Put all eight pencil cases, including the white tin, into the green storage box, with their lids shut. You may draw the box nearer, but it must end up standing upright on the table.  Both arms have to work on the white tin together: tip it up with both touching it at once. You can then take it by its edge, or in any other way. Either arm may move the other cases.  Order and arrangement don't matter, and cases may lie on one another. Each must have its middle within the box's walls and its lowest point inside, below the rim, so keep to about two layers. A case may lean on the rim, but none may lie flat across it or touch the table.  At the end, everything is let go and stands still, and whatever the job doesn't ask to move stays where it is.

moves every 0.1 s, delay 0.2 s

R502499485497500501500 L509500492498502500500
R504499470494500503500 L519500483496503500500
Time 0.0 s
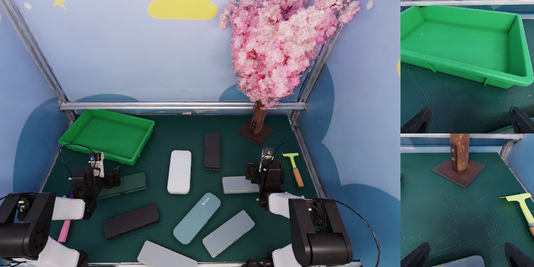C549 R571700379519552584598491483092 L412703377500546589600499501092

R504497462493500503500 L524500478495504500500
R505497459491500505500 L528499475495505500500
R504503457488500506500 L528502475494505501500
R504508452485500507500 L531504473493506501500
R503510452483500507500 L533505475492506501500
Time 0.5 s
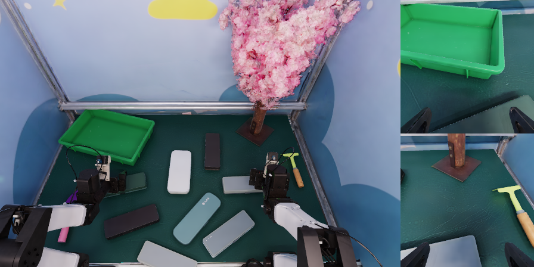C549 R573696369518554582598493483092 L422702371507549587600499493092

R502512454482499508500 L534505478492506501500
R502513456481499508500 L534505480492505502500
R502508467484499507500 L533502481493505502500
R502501478489499505500 L533496483495505502500
R503497485492499504500 L533492484496504501500
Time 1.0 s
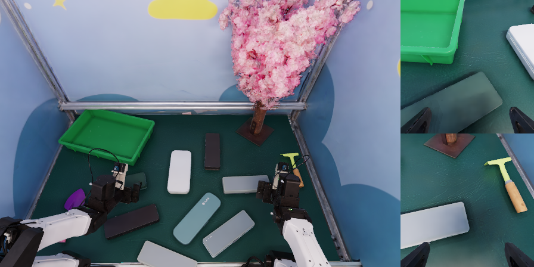C549 R577697353516568572598498481092 L439704361519557580598499478092

R501496491495499502500 L521492490
R500494495 L521493489497502501500
R498493499 L524493487497503502500
R499492501 L533491483497505502500
R499491503 L524491489499503501500
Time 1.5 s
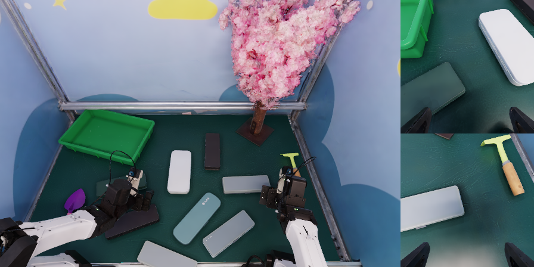C549 R578699348514575564598500479092 L452705354526563574595499468092

R499491503 L522493490498502501500
R499491503 L524496488497503502500
R500495502 L534495484497506503500
R500498501 L526495489498504502500
L524496489497503503500
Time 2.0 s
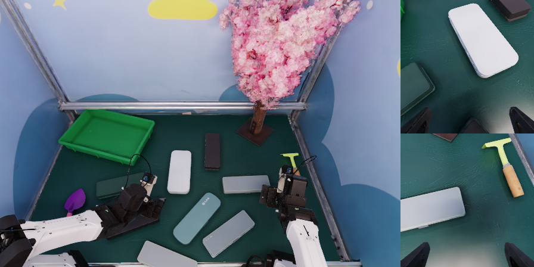C549 R578697348513575565598500481092 L465704347533566568590499457092

L526496487497504503500
L534495483497506503500
L526496488498504502500
L524497488498503503500
L526497486497504504500
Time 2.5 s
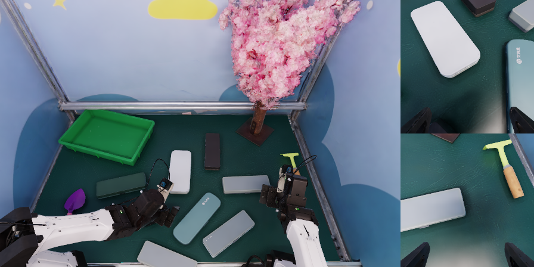C549 R578696348513574566598500481092 L479703340539569560584499446092

L534496483497507504500
L527495487498505503500
L525497486497505503500
L527498483497506504500
L535497479496508504500
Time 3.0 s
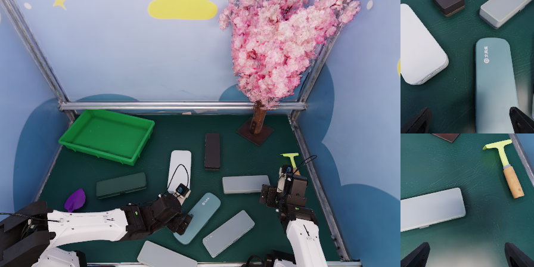C549 R578697348513575565598500481092 L491702333543573554578500438092

L528497484497506503500
L527498484497506503500
L528499481496507504500
L535499478496509505500
L526498482497507504500
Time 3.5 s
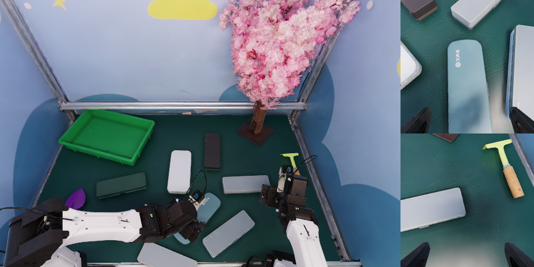C549 R578697348513575565598500481092 L503702327545576547572501430092

L525499483497507504500
L524500483497507505500
L528500483497508505500
L526499483497508505500
L516500488498506505500
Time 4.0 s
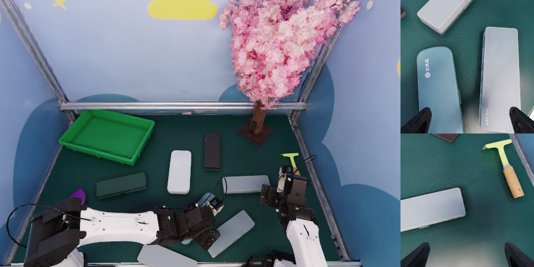C549 R578697348513575565598500481092 L515701320547579540564500423092

L512501492499504504500
L510501494499503503500
L511501495499503503500
L512500496499503502500
L511499497499502502500
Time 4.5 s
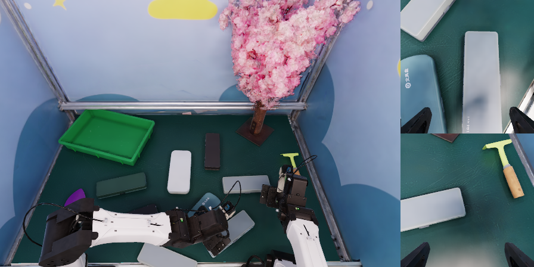C549 R578697348513575565598500481092 L522701316548581535560500420092

L510500496
L510500496
L510500496499502502500
L506500497
L503500498
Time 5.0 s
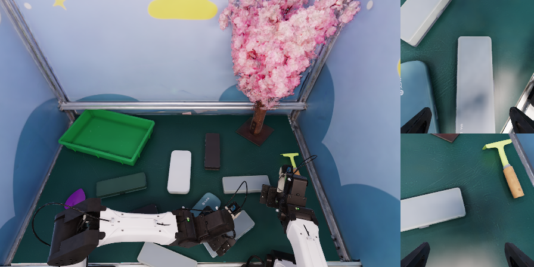C549 R578697348513575565598500481092 L527700316548581534558499419092

L501501498
L502500499
L502500499
hold
hold
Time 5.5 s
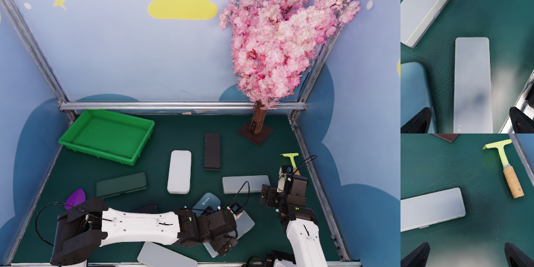C549 R578697348513575565598500481092 L528700316547582533558499418092

hold
hold
hold
hold
hold
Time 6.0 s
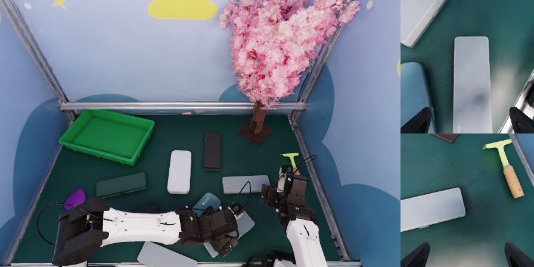C549 R578697348513575565598500481092 L528701315547582532557500418092

L504512499500501499500
L508525498
L509535498
L506540498
L501540500
L499535501
L499525502
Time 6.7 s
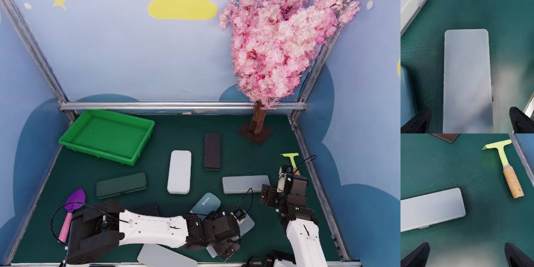C549 R578696348513575565598500481092 L530711315546583532556500417092

L499515502
L500507502
L498504501
L496505501
L494507501
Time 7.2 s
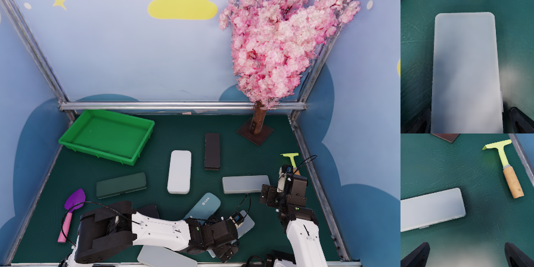C549 R578696348513575565598500481092 L531718315548582532556499417092

L494506501
L494506501500499502490
L495505500500499502490
L497503500500500501471
L497503501500499501476
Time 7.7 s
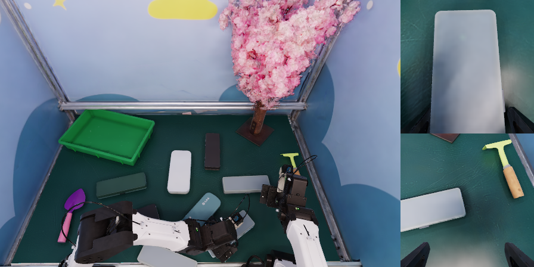C549 R578696348513575565598500481092 L530718315548582532556499417086

L497503500500499501488
L498503500500500501492
L491486499500500503492
L485470498501500504492
L485471497501500504490
L490473499
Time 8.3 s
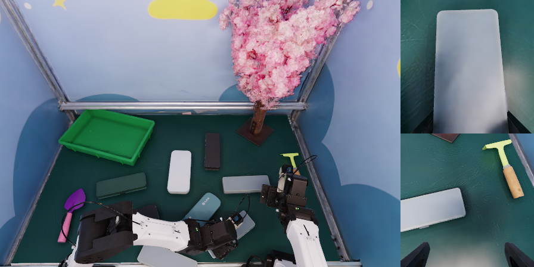C549 R578696348513575565598500481092 L530718315547582532556500417068

L498478501
L501481502
L503480502502499497490
L505480502502499496490
L507483503502500496490
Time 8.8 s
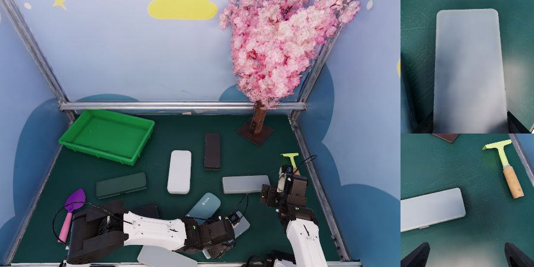C549 R578696348513575565598500481092 L525716314542585531556503417068

L507488502502500497490
L506494502
L503497501
L502499500
hold
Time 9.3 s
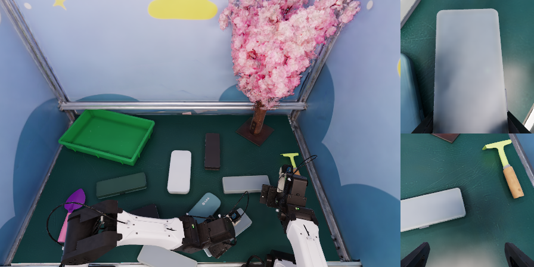C549 R578696348513575565598500481092 L526711314544584533557503418068

L500475505499500499490
L498451511498499499490
L487448518498498498490
L474458524498497498490
L461482525497496502490
L457503524496497504490
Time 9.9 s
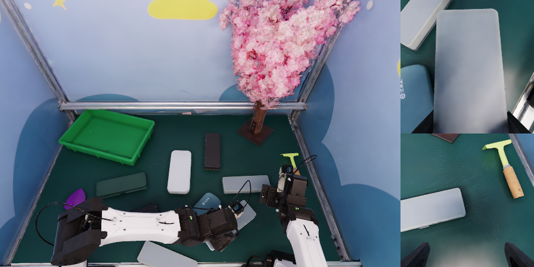C549 R578696348513575565598500481092 L527696318548581535558501418068

L457513522496497505490
L459512523496498503490
L462507524497498501490
L463505524497498500490
L464506523498498500490
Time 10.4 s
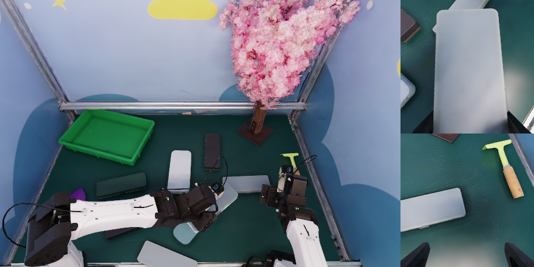C549 R578696348513575565598500481092 L512691330545581538564501423068

L475507514
L475508514497499500490
L473508516497499500490
L466509522497498500490
L474508515
